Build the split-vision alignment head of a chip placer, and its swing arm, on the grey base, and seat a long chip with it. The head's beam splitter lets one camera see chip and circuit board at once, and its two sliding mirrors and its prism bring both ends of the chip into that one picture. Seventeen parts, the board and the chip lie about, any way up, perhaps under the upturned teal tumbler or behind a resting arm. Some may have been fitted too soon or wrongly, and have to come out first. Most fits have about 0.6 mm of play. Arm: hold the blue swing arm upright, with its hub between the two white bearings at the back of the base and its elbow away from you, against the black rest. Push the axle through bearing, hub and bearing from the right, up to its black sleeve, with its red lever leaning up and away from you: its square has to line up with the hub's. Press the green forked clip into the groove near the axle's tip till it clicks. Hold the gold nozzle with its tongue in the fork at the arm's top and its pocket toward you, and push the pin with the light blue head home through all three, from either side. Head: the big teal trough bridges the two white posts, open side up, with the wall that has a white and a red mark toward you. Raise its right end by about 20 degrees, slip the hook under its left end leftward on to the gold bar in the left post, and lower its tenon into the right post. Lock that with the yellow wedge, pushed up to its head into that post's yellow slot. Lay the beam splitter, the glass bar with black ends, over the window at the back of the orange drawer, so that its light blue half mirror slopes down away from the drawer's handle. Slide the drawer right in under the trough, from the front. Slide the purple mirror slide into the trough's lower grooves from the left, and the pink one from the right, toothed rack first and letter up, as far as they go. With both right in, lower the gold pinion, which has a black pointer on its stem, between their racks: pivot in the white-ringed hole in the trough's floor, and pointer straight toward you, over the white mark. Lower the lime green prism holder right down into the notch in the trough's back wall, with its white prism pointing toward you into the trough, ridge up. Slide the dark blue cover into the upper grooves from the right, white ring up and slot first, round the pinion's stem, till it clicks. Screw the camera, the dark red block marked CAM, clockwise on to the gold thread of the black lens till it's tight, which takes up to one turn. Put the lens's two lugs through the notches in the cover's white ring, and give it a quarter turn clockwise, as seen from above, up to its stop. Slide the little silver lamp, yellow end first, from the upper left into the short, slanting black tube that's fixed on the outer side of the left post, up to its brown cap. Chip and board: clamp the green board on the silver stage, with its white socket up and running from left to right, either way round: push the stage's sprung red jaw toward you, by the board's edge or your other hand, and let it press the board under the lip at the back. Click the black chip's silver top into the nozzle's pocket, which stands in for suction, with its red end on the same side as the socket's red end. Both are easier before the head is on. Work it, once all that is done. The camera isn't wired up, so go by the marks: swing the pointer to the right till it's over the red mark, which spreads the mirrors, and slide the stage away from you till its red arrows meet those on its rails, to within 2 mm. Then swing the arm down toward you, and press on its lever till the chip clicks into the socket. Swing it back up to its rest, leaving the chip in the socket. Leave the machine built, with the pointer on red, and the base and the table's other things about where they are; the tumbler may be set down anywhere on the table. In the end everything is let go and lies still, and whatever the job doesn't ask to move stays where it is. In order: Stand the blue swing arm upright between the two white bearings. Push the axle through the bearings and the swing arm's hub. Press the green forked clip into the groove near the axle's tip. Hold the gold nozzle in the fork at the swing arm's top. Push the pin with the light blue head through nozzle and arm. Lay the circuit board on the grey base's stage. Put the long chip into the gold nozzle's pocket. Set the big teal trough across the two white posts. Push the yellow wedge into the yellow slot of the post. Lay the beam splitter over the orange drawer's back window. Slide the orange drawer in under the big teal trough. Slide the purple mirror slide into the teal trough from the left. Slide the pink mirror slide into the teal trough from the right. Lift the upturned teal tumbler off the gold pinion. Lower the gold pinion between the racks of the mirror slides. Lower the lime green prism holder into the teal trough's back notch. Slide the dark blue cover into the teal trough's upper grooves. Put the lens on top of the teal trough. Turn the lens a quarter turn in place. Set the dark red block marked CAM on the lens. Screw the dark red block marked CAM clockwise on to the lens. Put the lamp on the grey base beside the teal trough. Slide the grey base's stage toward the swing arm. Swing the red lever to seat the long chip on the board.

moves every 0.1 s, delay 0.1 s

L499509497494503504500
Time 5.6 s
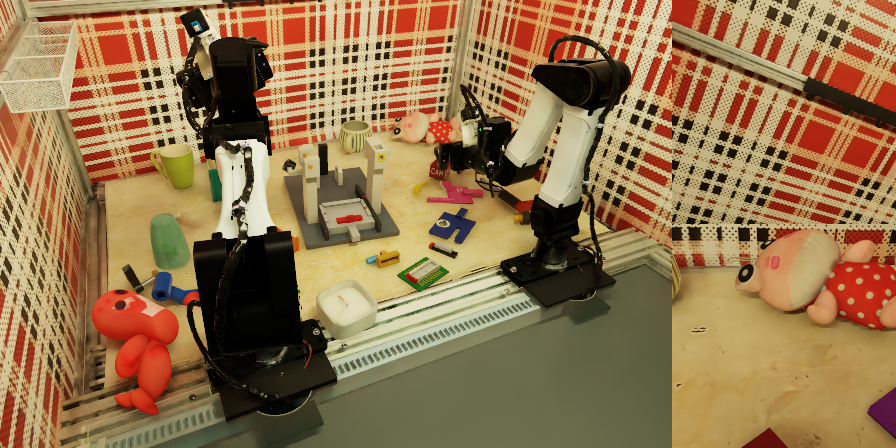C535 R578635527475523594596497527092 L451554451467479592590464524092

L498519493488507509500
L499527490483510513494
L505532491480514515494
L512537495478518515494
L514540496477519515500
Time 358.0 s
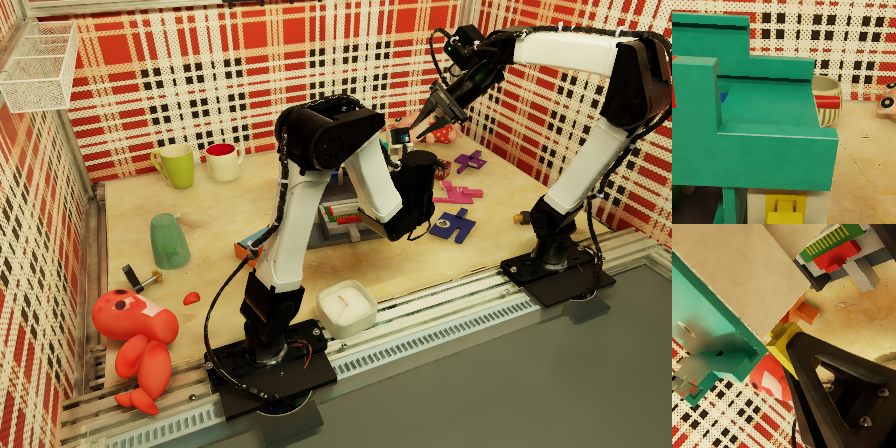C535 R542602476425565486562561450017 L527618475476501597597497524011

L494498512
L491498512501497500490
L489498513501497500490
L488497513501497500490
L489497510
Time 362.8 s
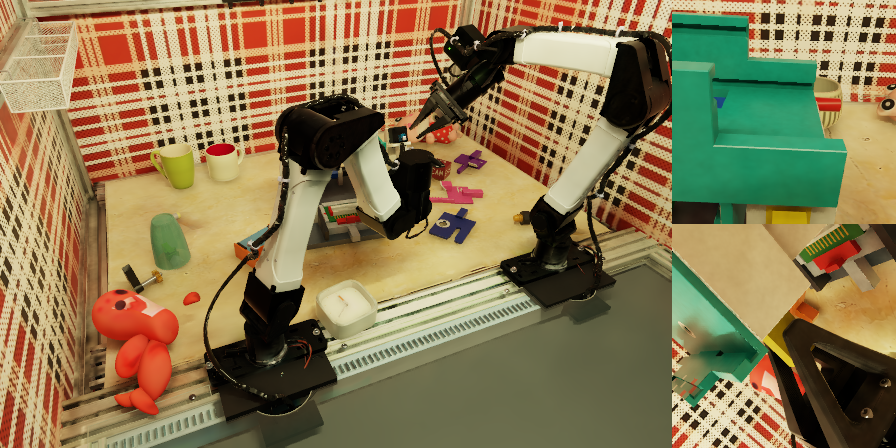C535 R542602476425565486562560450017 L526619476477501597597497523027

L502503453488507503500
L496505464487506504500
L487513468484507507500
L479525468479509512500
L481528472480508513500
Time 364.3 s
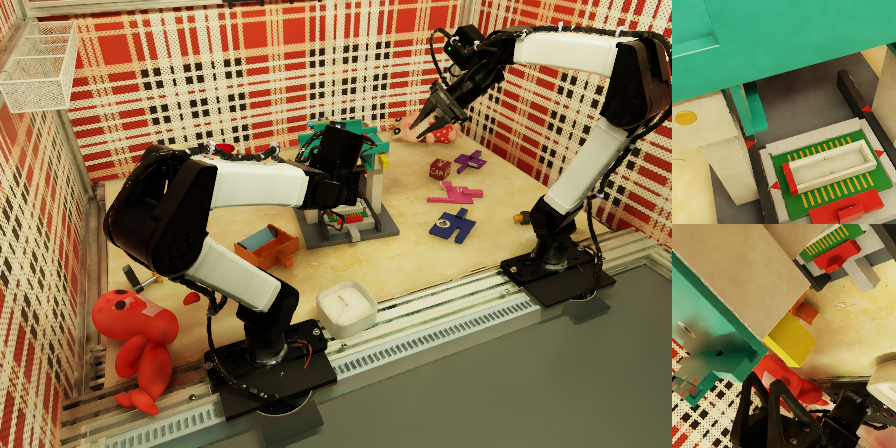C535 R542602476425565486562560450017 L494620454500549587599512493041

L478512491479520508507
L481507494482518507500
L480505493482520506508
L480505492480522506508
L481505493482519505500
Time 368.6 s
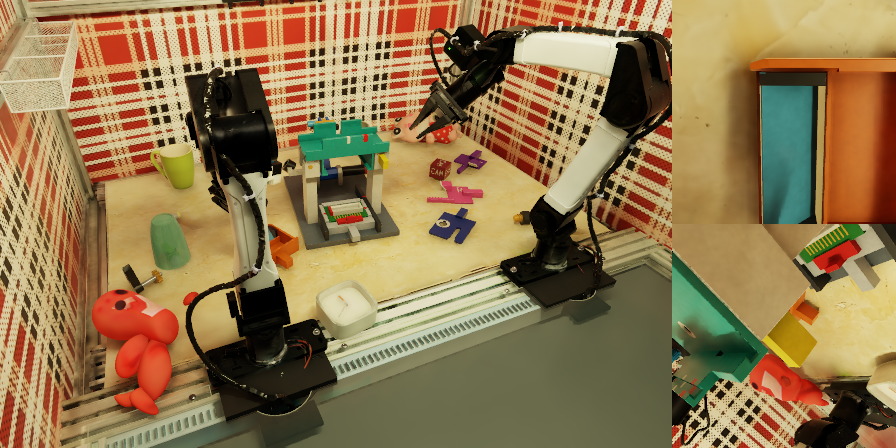C535 R542602476425565486562560449017 L455646453517597518572500430060

L502519503
L501517503
L503519502
L503517500
L502515500
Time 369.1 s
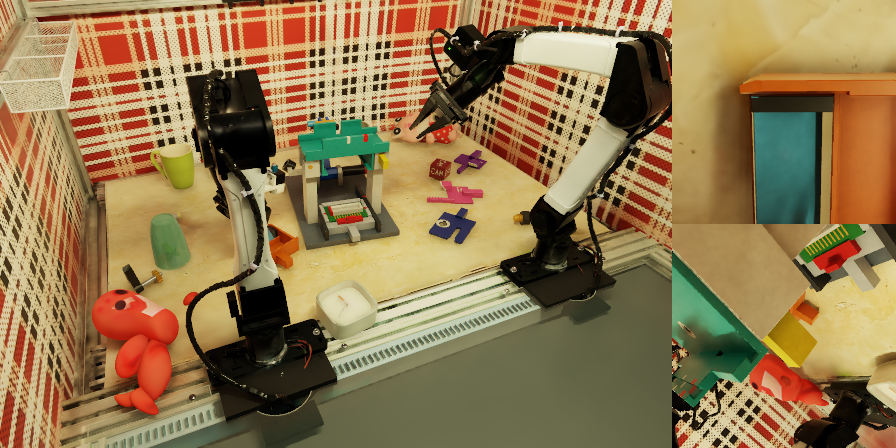C535 R542602476425565486562560449017 L456650454517597518571501430060

L501514500
L501515499
L502516498
L502514498
L502511497
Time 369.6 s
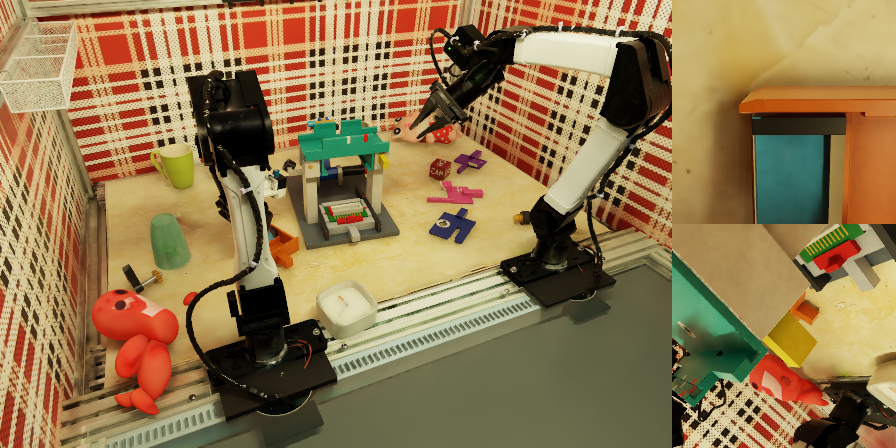C535 R542602476425565486562560449017 L456654455517597519572501430060

L502509497
L501508496
L501507495
L501507495498498500500
L501507494498498500500
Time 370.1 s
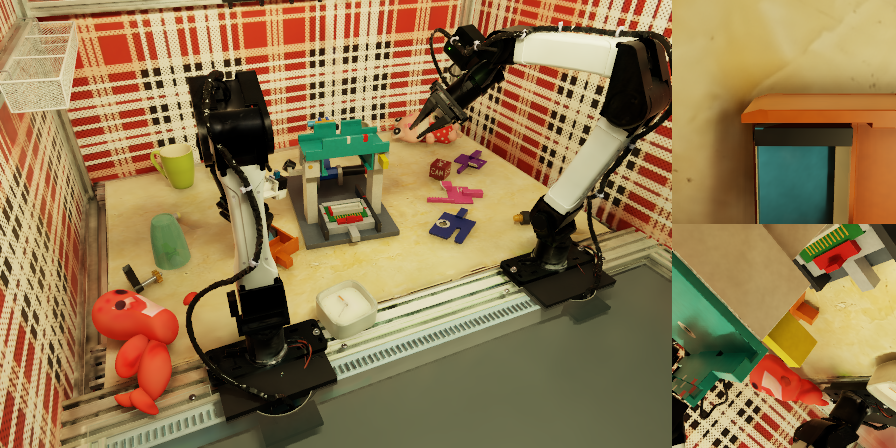C535 R542602476425565486562560449017 L457654456517597520572502430060

L501506495
L501504497
hold
hold
hold
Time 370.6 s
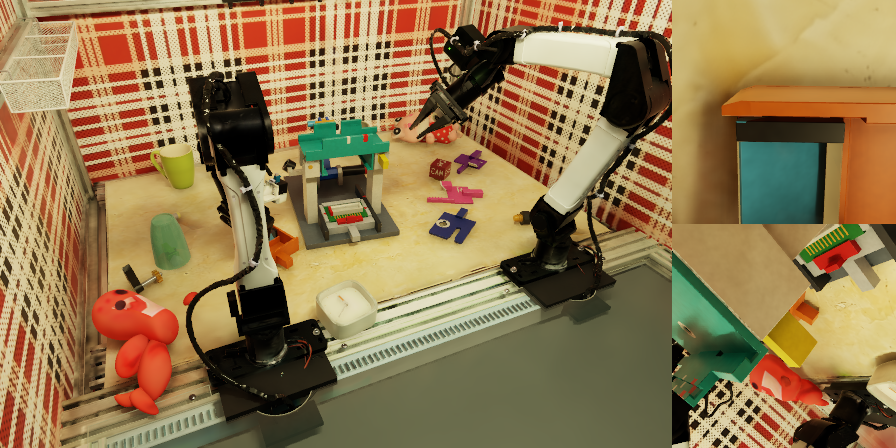C535 R542602476425565486562560449017 L457656455516597518573501432060

hold
hold
L500500500500500500495
L500500500500500500495
L500500500500500500494
L500500500500500500494
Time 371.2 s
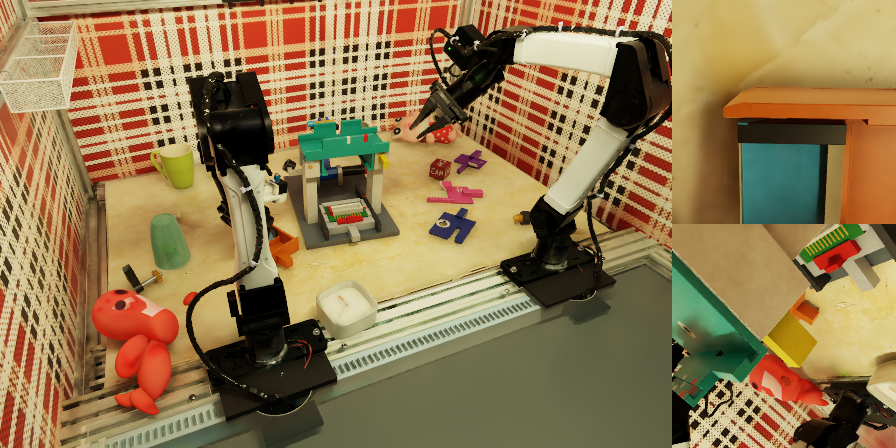C535 R542602476425565486562560449017 L457656455516597518573501432056

L500500500500500500494
L500500500500500500494
L500500500500500500494
L500500500500500500494
L500500500500500500494
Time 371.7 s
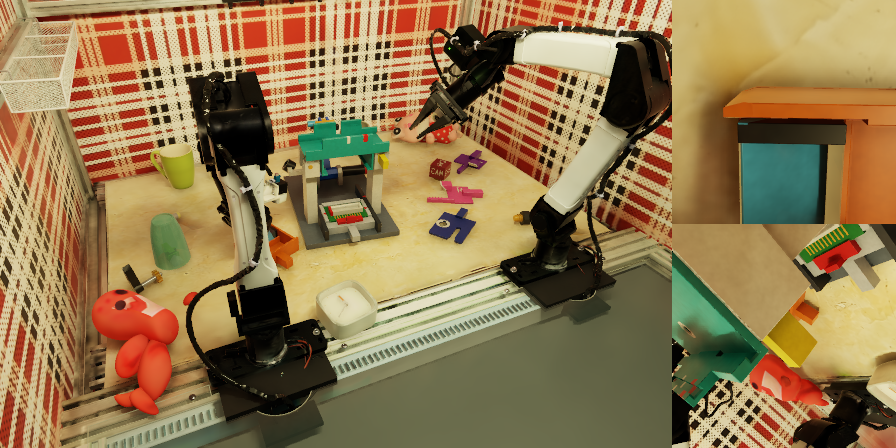C535 R542602476425565486562560449017 L457656455516597518573501432045

L500500500500500500494
L500500500500500500494
L500500500500500500494
L500500500500500500494
L500500500500500500494
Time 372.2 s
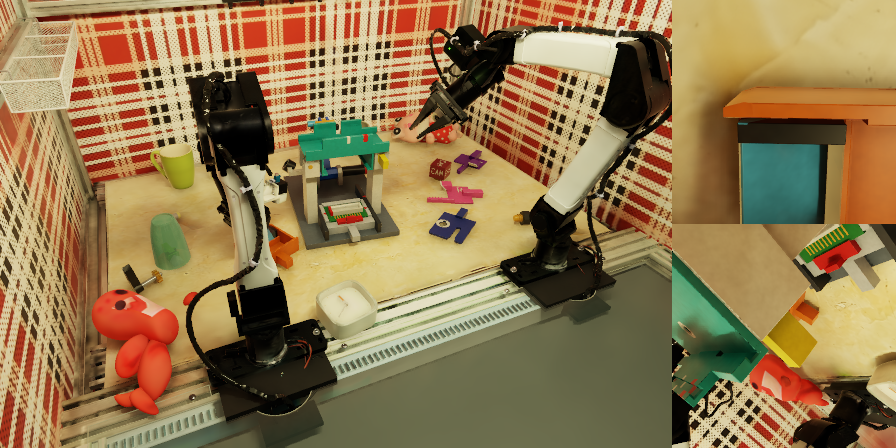C535 R542602476425565486562560449017 L457656455516597518573501432034

L500500500500500500494
L500500500500500500494
L499499501500500500494
L499499501500500500495
L499499501500500500495
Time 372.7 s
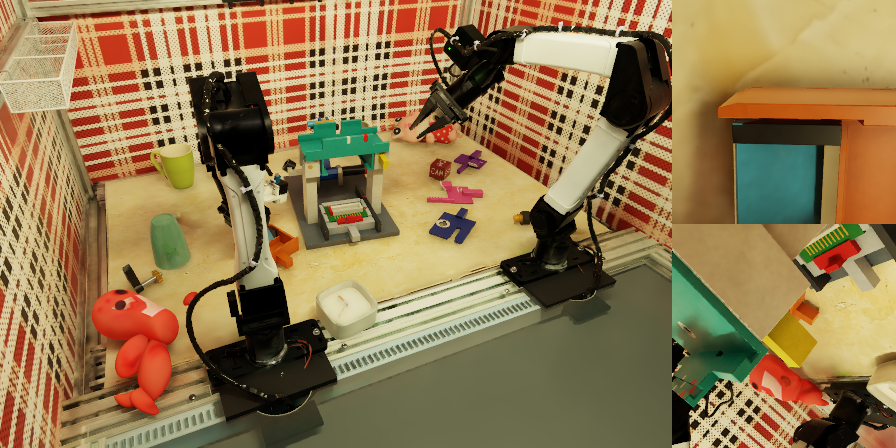C535 R542602476425565486562560449017 L457656454516597518573501432030

L499499501500500500507
hold
hold
hold
L496499500500503500500
L492498500500505500500
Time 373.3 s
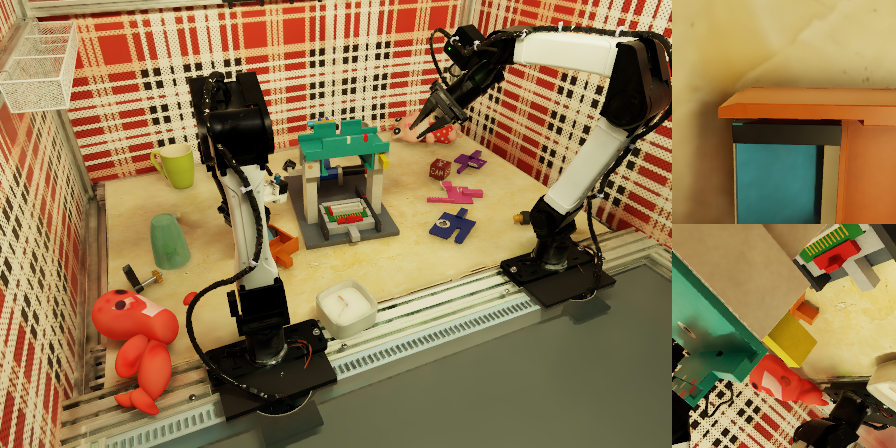C535 R542602476425565486562560449017 L457656454516597518573500431029

L489498500500510500500
L487498499500514501500
L485498499501517501500
L485498498501519501500
L485498498501520501500
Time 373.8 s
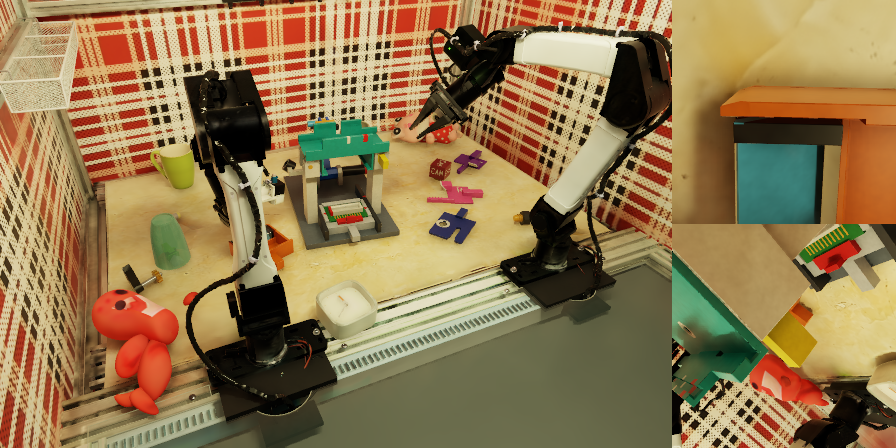C535 R542602476425565486562560449017 L454656455519597516564500423029

L486498497501520501500
L487498497501520501500
L487498496500520501500
L492495497500514501500
L497492497500507501500
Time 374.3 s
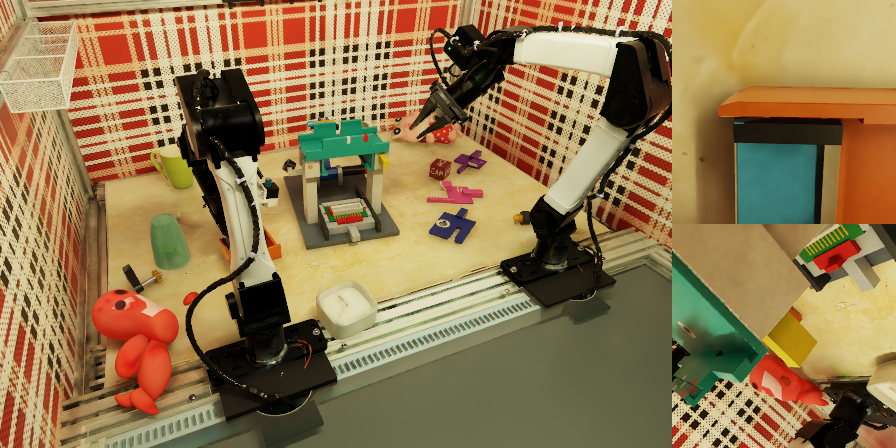C535 R542602476425565486562560449017 L449656455522597511544500410029

L500485497500503501500
L500478497
L500471497
L501466499
L502463498
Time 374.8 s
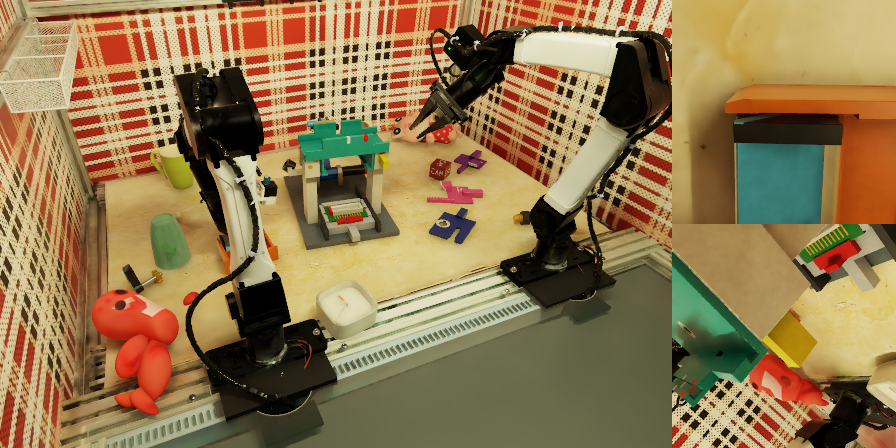C535 R542602476425565486562560449017 L448653455522597508543498410029

L502461498503501500500
L502468498503501500500
L503476498
L503483497
L503485498
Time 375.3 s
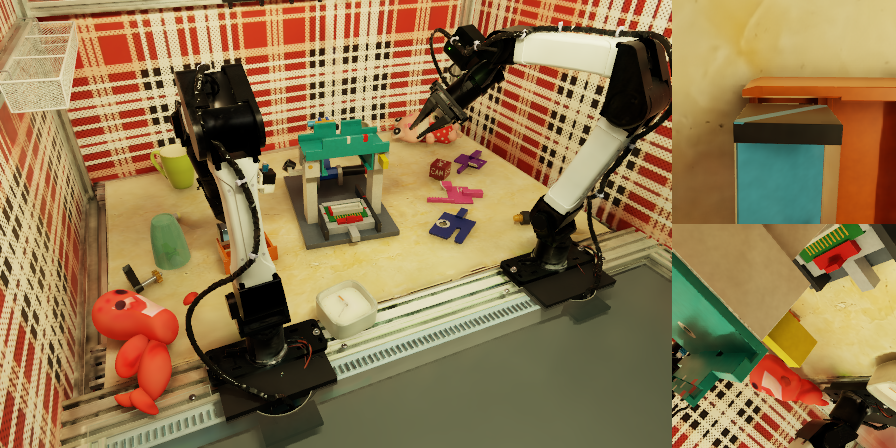C535 R542602476425565486562560449017 L448647455522597508543498410029

L502485500503501500500
L502485500504501500500
L501487501504501500500
L501490502503501500500
L501496502
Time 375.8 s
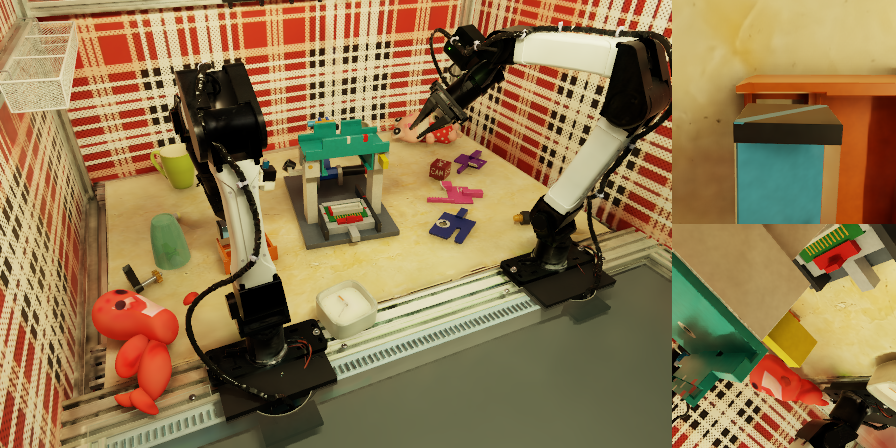C535 R542602476425565486562560449017 L448644454521597510542500409029

hold
L501501500
hold
hold
hold
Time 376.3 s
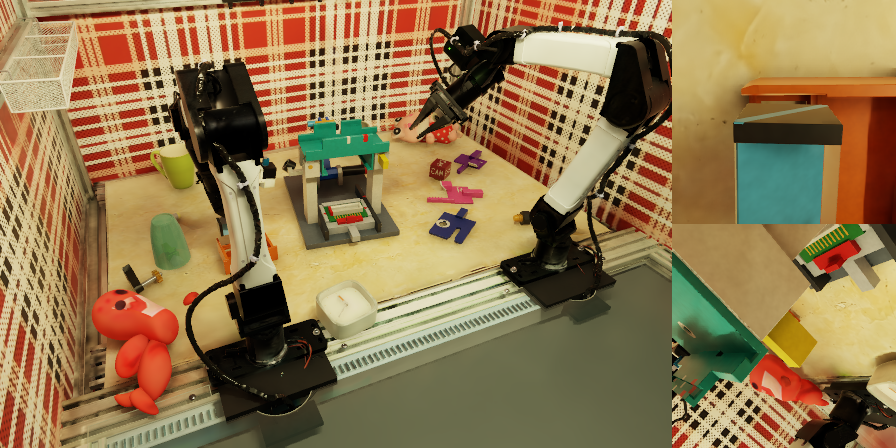C535 R542602476425565486562560449017 L449643454522597511541501409029

hold
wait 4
L500502500500491500500
L501502500500483500500
L501502500500476500500
L501500499500472500500
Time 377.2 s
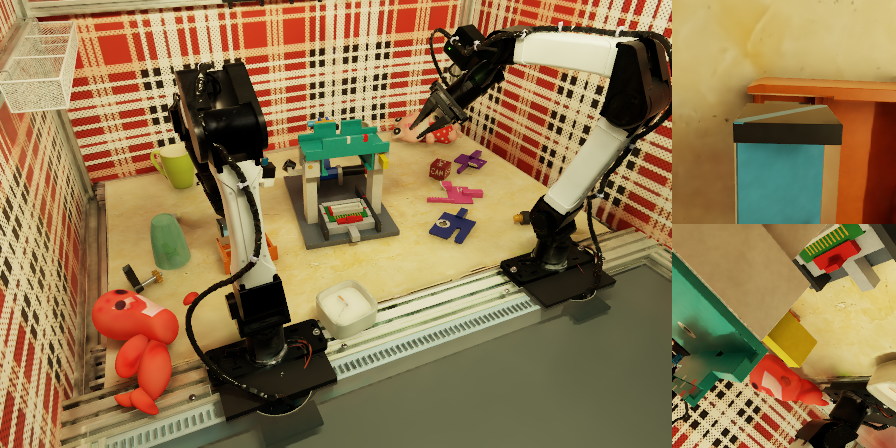C535 R542602476425565486562560449017 L449644454521597512551499414029

L500498501501471501500
L499499502501470502500
L499500502501469502500
L498501501500469503500
L498501502500469503500
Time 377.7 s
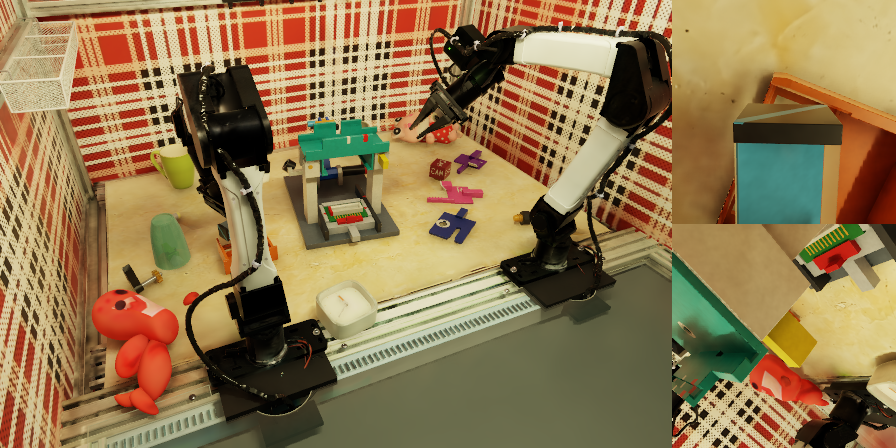C535 R542602476425565486562560449017 L449643453518597517577497436029

L497500503501469503500
L496500503501468504500
L495500503501468504500
L495500503501468504500
L494500503501468504500
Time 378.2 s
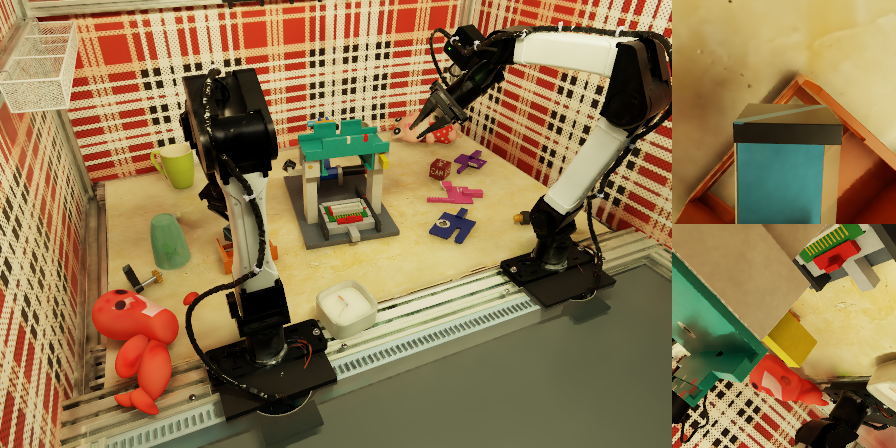C535 R542602476425565486562560449017 L450644453511597520593497463029

L494500503501468504500
L494500504502468505500
L494500504502468505500
L494500504502467505500
L493499504502467505500
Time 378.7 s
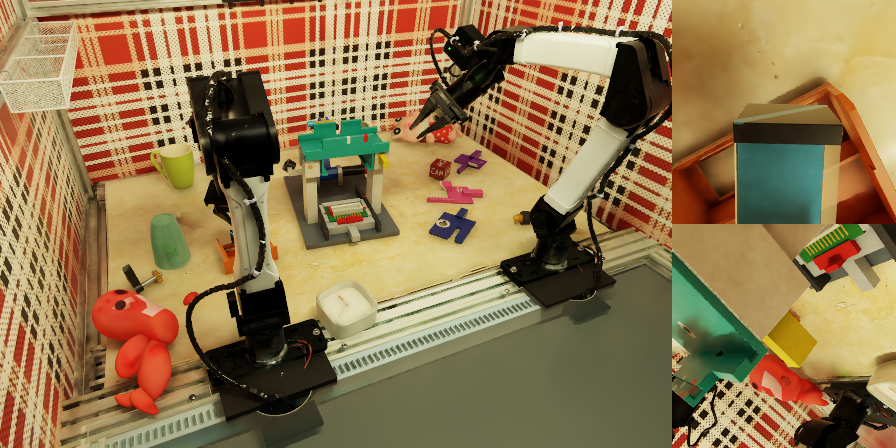C535 R542602476425565486562560449017 L451644453503598520600497501029

L493499504502467506500
L492499503502467506500
L492499503502467506500
L492499503503467506500
L491499503502467506500
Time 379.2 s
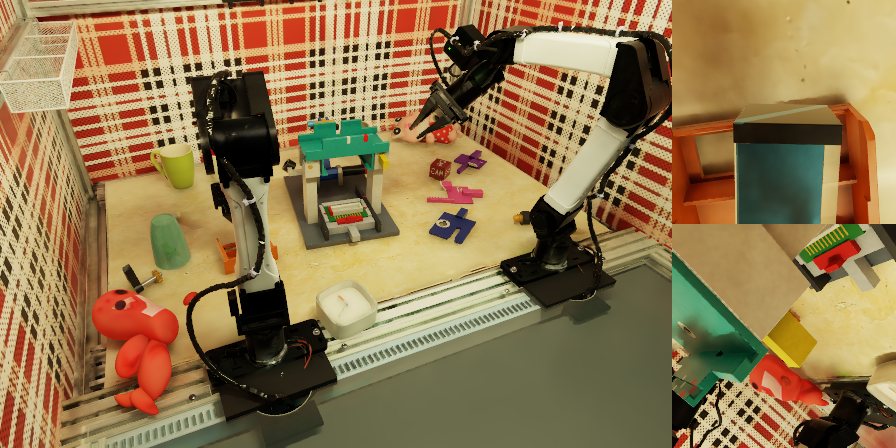C535 R542602476425565486562560449017 L451644453495598518593498536029

L491499503502467506500
L491500503502467506500
L491500504501467506500
L490500504501467506500
L489500505500467506500
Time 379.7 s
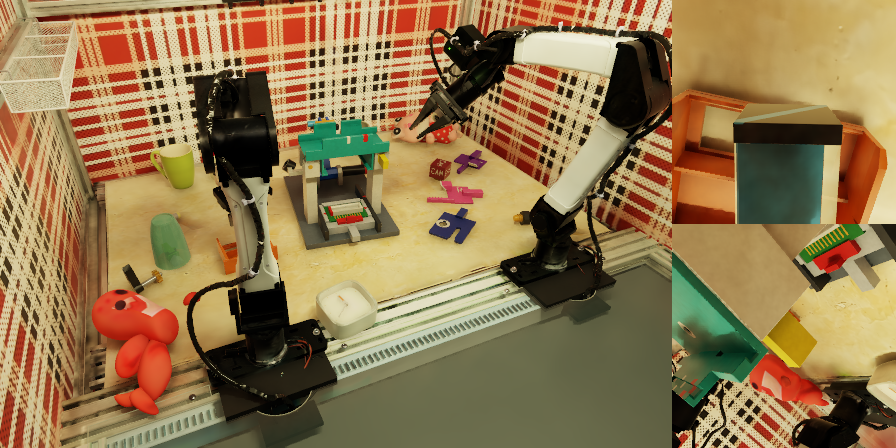C535 R542602476425565486562560449017 L452645453490598516577498564029

L489499505500467507500
L490499504500467507500
L490500503500467507500
L490500502500467507500
L489500502500467507500
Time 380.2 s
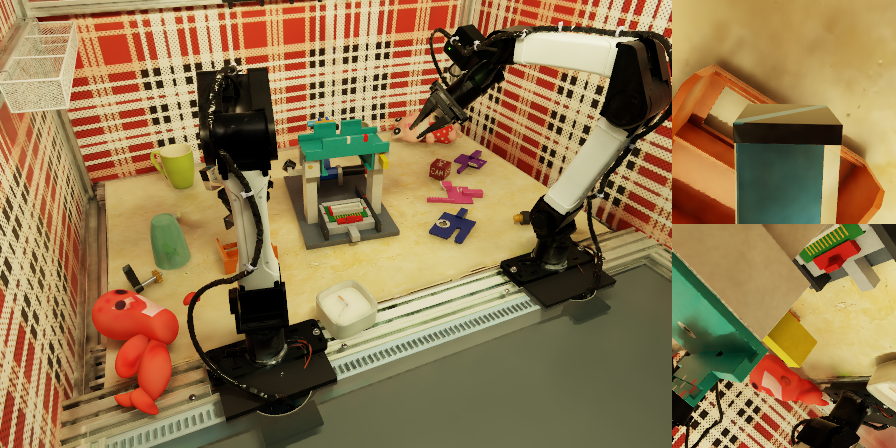C535 R542602476425565486562560449017 L452645454485598509549499587029

L490500502499468507500
L490500501499468507500
L490500500499468507500
L490501498498468508500
L490501498498468508500
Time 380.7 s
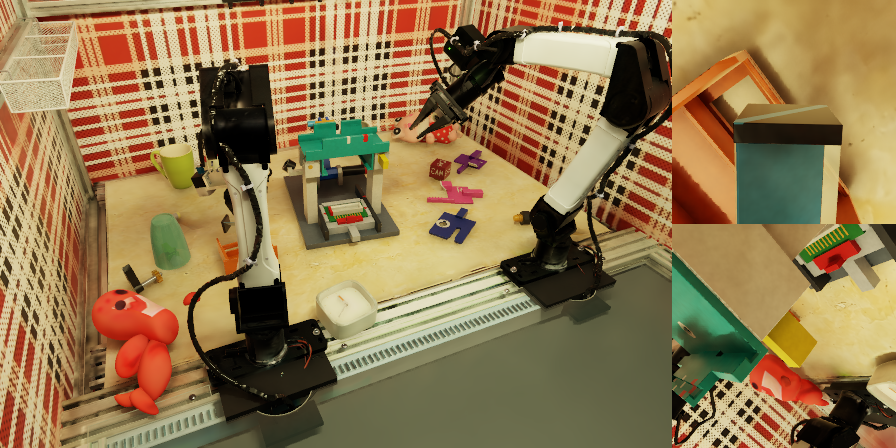C535 R542602476425565486562560449017 L451645455484599503515499599029

L490501498498469508500
L489501497498469508500
L489501496497468507500
L489501495497468507500
L489502495496469507500
